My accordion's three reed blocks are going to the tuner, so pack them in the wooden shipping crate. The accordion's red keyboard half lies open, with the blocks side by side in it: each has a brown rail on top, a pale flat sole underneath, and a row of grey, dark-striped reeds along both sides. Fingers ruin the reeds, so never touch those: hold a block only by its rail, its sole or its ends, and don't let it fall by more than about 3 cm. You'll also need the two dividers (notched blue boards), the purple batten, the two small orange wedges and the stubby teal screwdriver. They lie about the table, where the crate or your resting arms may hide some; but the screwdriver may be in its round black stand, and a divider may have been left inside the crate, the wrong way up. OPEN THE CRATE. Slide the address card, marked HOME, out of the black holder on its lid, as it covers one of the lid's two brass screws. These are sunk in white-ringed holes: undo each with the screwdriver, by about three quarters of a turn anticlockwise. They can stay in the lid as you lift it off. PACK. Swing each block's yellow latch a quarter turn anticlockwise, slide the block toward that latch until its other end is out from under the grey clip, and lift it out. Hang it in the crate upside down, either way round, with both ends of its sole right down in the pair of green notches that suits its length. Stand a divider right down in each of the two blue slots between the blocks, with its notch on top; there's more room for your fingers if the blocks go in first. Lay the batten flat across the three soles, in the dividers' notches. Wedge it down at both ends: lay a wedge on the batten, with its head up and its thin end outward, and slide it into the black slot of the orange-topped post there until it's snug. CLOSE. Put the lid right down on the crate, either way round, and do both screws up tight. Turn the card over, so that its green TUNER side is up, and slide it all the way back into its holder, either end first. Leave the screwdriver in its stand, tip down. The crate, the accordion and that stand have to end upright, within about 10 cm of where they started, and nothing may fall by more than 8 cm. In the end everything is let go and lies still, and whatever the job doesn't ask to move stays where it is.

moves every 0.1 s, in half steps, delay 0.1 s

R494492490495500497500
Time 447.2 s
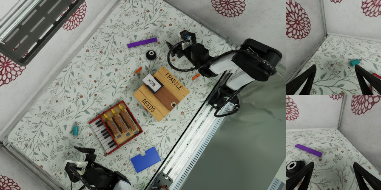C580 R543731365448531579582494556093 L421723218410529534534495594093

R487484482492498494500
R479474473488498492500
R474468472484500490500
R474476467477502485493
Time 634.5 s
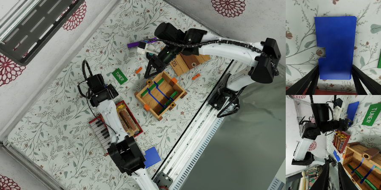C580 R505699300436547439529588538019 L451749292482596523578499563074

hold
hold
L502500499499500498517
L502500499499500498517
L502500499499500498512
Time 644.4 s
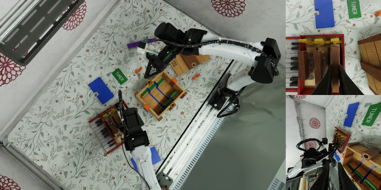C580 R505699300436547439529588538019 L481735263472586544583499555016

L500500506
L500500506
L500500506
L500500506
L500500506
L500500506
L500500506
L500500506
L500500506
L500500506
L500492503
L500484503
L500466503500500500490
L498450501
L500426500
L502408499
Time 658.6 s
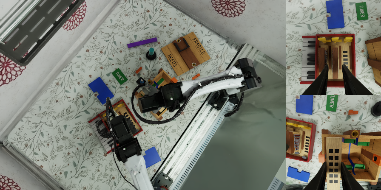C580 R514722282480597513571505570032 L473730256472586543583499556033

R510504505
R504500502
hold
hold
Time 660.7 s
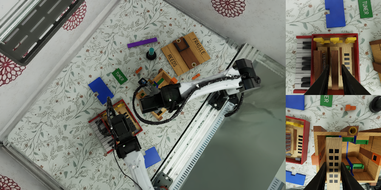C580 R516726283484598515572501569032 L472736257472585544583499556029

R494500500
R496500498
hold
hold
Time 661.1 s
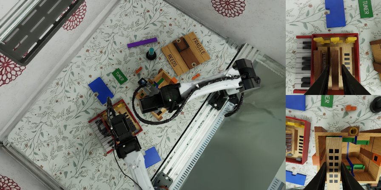C580 R516726283483598514572502569032 L472736257471585544583499556029

hold
hold
R500502500 L500498500500500500478
R498502501 L501498502500500500478
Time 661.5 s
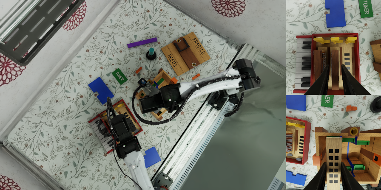C580 R516726282483598514572502569032 L472736257471585544583499556024

L500498500500500500489
R497502500 L500498500500500500493
R497504500 L497498503500500500493
R497506500 L497498508500500500493
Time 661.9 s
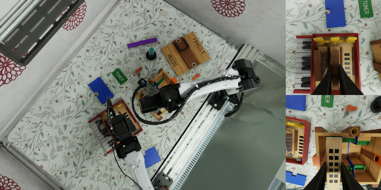C580 R516726282483598514572502569032 L472736257471585544583499556016

R498508501 L493498511
R500508500 L493498514
R500510500 L490498516
R497510500 L490498519
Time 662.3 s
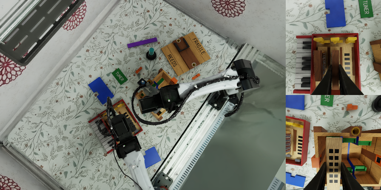C580 R516728282484598514572502569032 L472736258471585544583499556016

R497514500 L492498518
R497514500 L495498515
R500510500 L495500512
R497504500 L496500511
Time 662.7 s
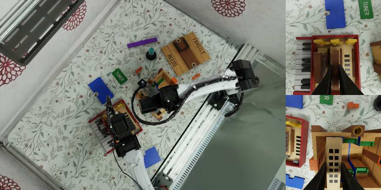C580 R516730283484598515572502569032 L471736258471585544583499556016

L496498511
L498500510
L500500506
L501500504
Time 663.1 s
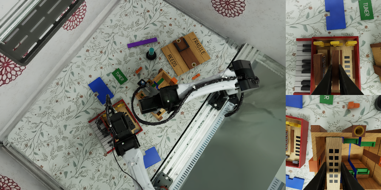C580 R515730282483598514572502569032 L471736259471585544583499556016

hold
hold
R500504500
R500510500
R500516500
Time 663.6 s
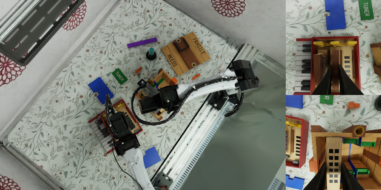C580 R515730282483598514572502569032 L471736260471585543583499556016

R500520500
R500520500
R499520498
R500516500
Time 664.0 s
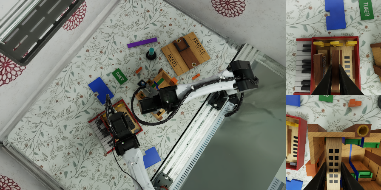C580 R515733283483598514572502569032 L471736260471585543583499556016

R499514498
R499512498
R499512498
R500512500
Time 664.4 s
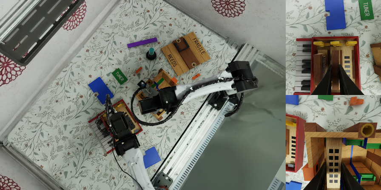C580 R515735283483598514572502569032 L471736260471585543583499556016

R502512499
R502510499
R502510499
R500508500
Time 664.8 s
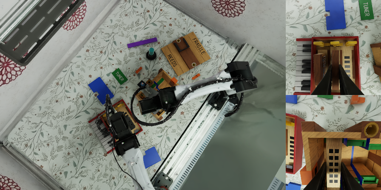C580 R515736282483598514572503569032 L471736260471585543583499556016

R503506500
R503506500
R502506499
R502506499
R503506500
R502506499
R502506499
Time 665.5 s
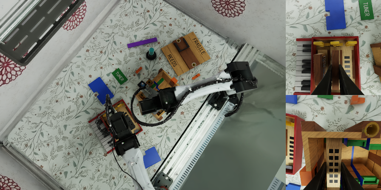C580 R515737282483597515572502569032 L471736260471585543583499556016

R502504499
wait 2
R500502497 L498490501
R500504500 L498482501
L500466503
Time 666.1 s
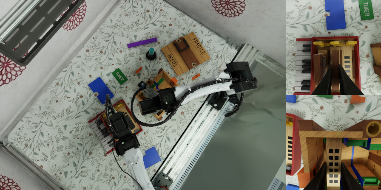C580 R515737283483597515572502569032 L471736260471586543583500556016

L501450502
R499504498497500500514 L501428502
R500504497497500500509 L500410500
R499502498499500498505 L507398502515496493490
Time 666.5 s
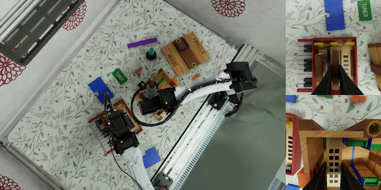C580 R515738282483597515572502569038 L471732260473587541583499556016

L512390505527494482490
R501478502 L518402508536492472490
R498458501 L521420509540488463490
R496428501495500507500 L529440507539488459490
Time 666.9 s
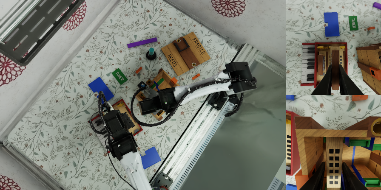C580 R515738282484598514572502569040 L471721262478584550582488556016

R494406502489498512500 L535448510539490456490
R495408507479498521500 L536450508542490456490
R492410507471496530500 L538452507542490454490
R491424505465494536500 L538452507542490454490
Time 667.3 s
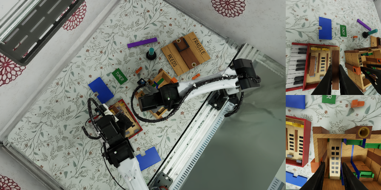C580 R514729282478597508572511568040 L474715265491577563574463556016

R490442501462492538500 L538448510542490454490
R482448494460490539505 L536446511543490455490
R474444491458488544505 L536444511545492454490
R467438489458488546500 L534442513546492455490
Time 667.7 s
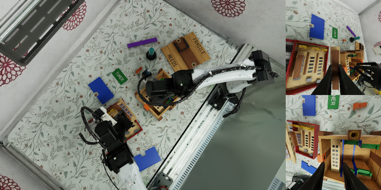C580 R514724285465593491570533564043 L477712267501566575560439552016

R466434487458488549500 L534438513546492455490
R467430486458488552500 L533434514546492455490
R467426486458488552500 L533430514549492456490
R466422487457488555500 L530430514549492456490
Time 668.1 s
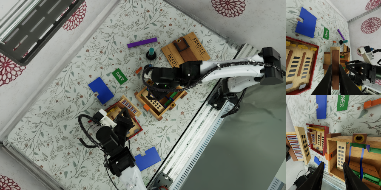C580 R512720285450582472562556555044 L481709269509551586542420543016

R464418486457488555500 L529428512550492457490
R467416486457488555506 L527424513550492457490
R467412486456488556506 L529420512551494459490
R468408488457488558500 L528418511550494460490
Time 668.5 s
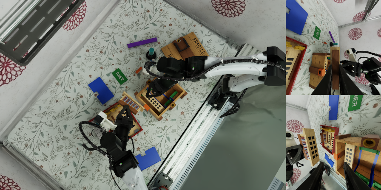C580 R509716285437565457550576542048 L483705272510532594521407529016

R470404489457488558500 L532422512550496460490
R472402489460488558500 L526434509542496466490
R475400490462488557500 L520446504535496470490
R479404491465488554500 L511454498527496482490
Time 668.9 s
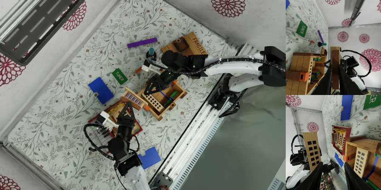C580 R506711285428542445534591524050 L487699275511511599503401511016

R481410493469490550500 L506462495519496489490
R485424495477492541500 L506472492513496494490
R488430495480492538500 L506482492509498495490
R492430497483492538500 L508490491505498496490
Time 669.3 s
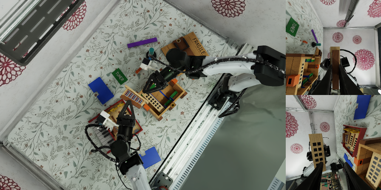C580 R503705284423521439520598509050 L487695275511503599498400503016

R494440500485494534500 L506492492
R497442500486494533500 L506492492
R497440500488496532500 L505488493
R499446498492496528500 L503486495
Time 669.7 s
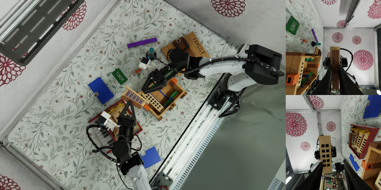C580 R501701284423508437510599500050 L488695275510503599495400503016

R502452499497496524500 L502486496
R502458499500498518500 L502492499
R503466500500498516500
R503472500502498514500
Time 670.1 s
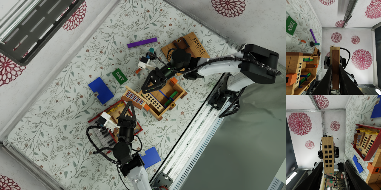C580 R501698284423502436505600497050 L488693274510501600496400501016

R503474500503498513500
R503480500503500510500
R502486499502500506500
R500490500
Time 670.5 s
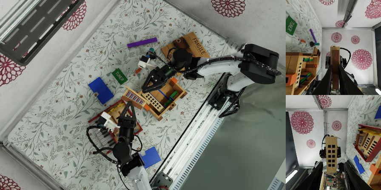C580 R501696284424499436501600497050 L488693274510501600496400501016

R500492500
R500494500
R500494500
R500494500
R500494500
R500494500
R500494500
hold
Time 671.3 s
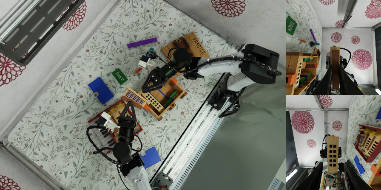C580 R501695284424498436500600497050 L488693274510501600496400501016

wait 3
R488500492
R480500486
R477500485
R474506485499502498496
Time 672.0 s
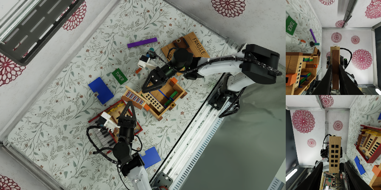C580 R500693283424497435498600498050 L488693274510501600496400501016

R472514489498502494500
R472516489498502494500
R474512491
R475512490
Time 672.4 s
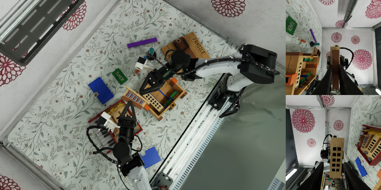C580 R498693281424497435497600498046 L488693274510501600496400501016

R475514490498502494500
R479514491498502494500
R483514496498502494500
R488514495498502494500
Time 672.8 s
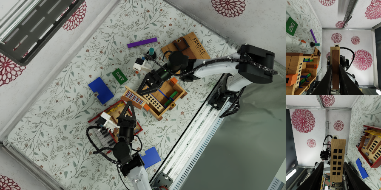C580 R496693280424497435497600498046 L487694274509501600496400502016

R488514495
R488514495
R489514493
R492514494
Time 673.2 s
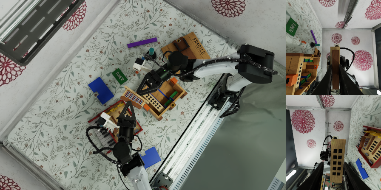C580 R495693280424497436498600498046 L487694274508502600496400502016

R495510494 L506496500
R498508494 L508494501503506500490
R499506496 L508494501504506502490
R499506496 L510494499504506502490
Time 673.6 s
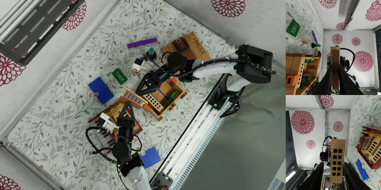C580 R494694280423497436498600498046 L486694274507502600496400503016

R500506494 L511494501504506502490
R502506496 L510494499504506502490
R502504496 L510494499504506502490
R502504496 L510494499503506500490
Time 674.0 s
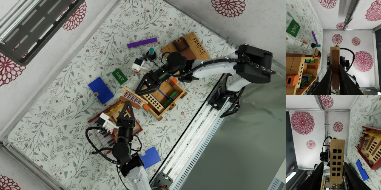C580 R494694280423497437499600498046 L486694274507502600496400503016

R502504496 L510494499
R502504496 L510494499
R500504497 L508494501
R500504497 L508494501
R500504497 L508494501
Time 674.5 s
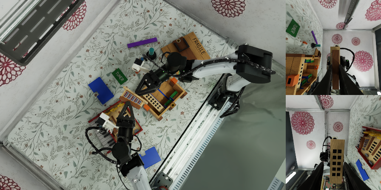C580 R494694280423497437499600497046 L486694274507502600496400502016

R500504497 L508494501
R500504497 L508494501
R500504497 L508494501
R500504497 L508494501
R502504499 L508494501
R500504497 L508494501
R500504497 L508494501
R500504497 L508494501
R499508496 L508494501
R496514495499496498500 L508494501
R493516495 L508494501
R495514494 L510492499
R499504498
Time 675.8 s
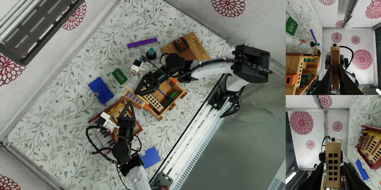C580 R493696279424498435501600497046 L489694274512501599496400501016

R502494511 L479498500500488500490
R502494514 L472500501500484500490
R502494514 L472500501500484500490
R502494514 L474500501500486500490
R502494514 L477500501500486500490
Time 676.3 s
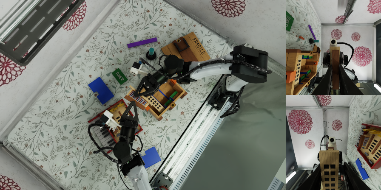C580 R493696278424498434501600496046 L491694274516500599496400501016

R503496510 L482500500500488500490
R502496509 L487500500499492498490
R502496506 L494502500
R501498504
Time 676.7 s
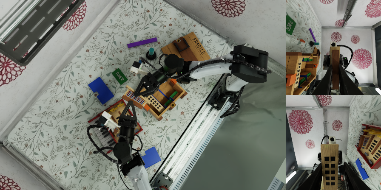C580 R493696278424498435501600496046 L488693275510500599496400501016

R503498503
L503502497
L503502497
L503504497
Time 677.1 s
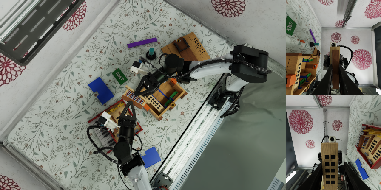C580 R493696278425498434500600496046 L488693275510500600496400500016

L502504499
L502504499
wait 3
R500500500498500501474
R500498500498500501474
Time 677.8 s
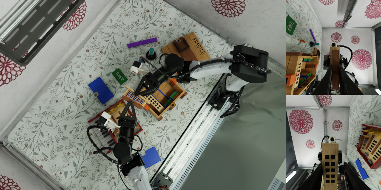C580 R493696279425497434500600497040 L488694275510501600495400501016

R500502500499500498487
R500504500499500498489 L500494500
R500504500499500498489 L500494500
R500504500499500498489 L500494500
L500496500
L500496500
L500496500
L500496500
L500496500
L500496500
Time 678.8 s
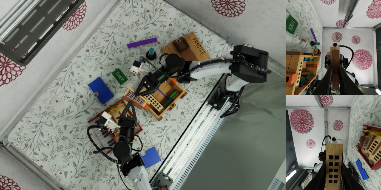C580 R493695279424497435499600497032 L488694274510502599495400502016

L500496500
L500496500
L498496501
L498496501
L498496501
L498496501
L498496501
L500496500501500502515
L500496500501500502515
R500504500 L498498501501500502512
L498508501
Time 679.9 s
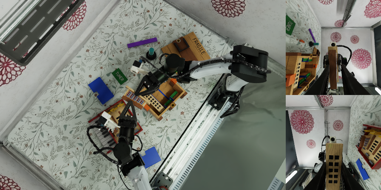C580 R493695279424496435499600496032 L488693275510499599496400500029

L498510501
L500510500
L497510481
L494510463
L487522448487502509500
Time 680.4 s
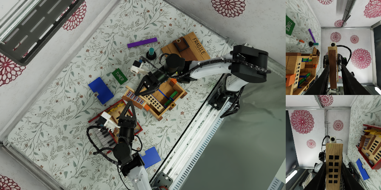C580 R493696279424496435499600496032 L488693274510499600496400500029

L486532444477506520500
R503490500508500501490 L492558460462510527500
R507484502513500500490 L495588475450514527500
R511486504519502494490 L495598485444516530500
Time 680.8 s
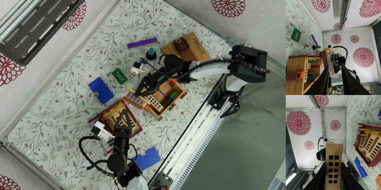C580 R494700279424502435506600496032 L482691266507503600510400502029

R517478504526502493490 L494596484444516530500
R517476504529502491490 L497598479444516530500
R516478507532502488490 L499600474444516530500
R518488508534502484490 L498602473441514530500
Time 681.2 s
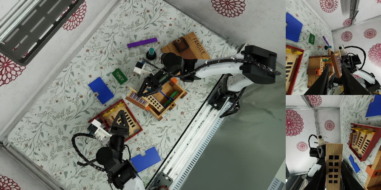C580 R497702280425515436515599506032 L478697265508523597530407519029

R521496509536502480490 L494604471441512530500
R526500509537502476490 L491604468441510530500
R528500508540500473490 L490604464439510531500
R532500507542500472490 L489600462439510531500
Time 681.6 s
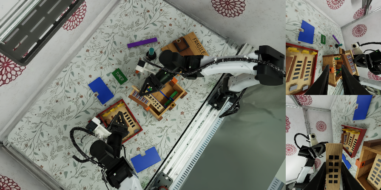C580 R500705282427535442528594521032 L474704263504542591548420535029

R536502506543500471490 L489596462439510531500
R541504505545500469490 L493594461441510530500
R542504506545500469490 L493594458441510530500
R539500509545502469490 L497592460442512531505
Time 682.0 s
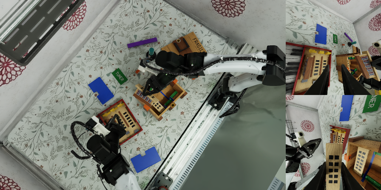C580 R505708284435559452544581539032 L469711261495559581563439548029

R539500511545502469490 L495588460441512532505
R539502511545502467490 L493584458441512532500
R539510514545504467490 L490580458441510532500
R540516516545504464490 L492580457442510531500
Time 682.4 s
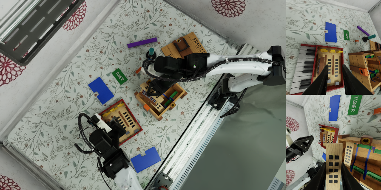C580 R510710286446577467556562555032 L465719258484572568574463556034

R541516517544506462490 L491578455442510531500
R538510520545506464490 L495570457447508527500
R538508520544506465490 L497562460453508522500
R541508520544506465490 L506550464462506511500
